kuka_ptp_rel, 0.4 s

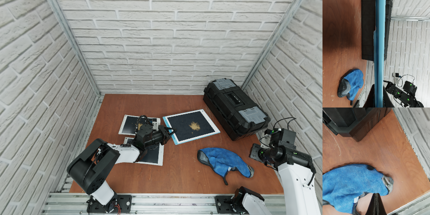R joints -24 52 50 -62 2 1, 189 -396 159, 38 -22 -90, -44 -90 3, 0. L joints -34 97 35 53 28 -88, 317 -9 154, 45 -88 -14, 11 -11 99, 6. Camera -53 65 800, 64 0 -77, 1 -100 1

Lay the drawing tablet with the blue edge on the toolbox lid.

R: PTP_REL {A1 -0.15, A2 0.41, A3 0.12, A4 -0.18, A5 -0.06, A6 -0.12}
L: PTP_REL {A1 -0.37, A2 -5.19, A3 2.55, A4 -3.23, A5 -1.57, A6 -2.48}
L: GRIP(0.0)
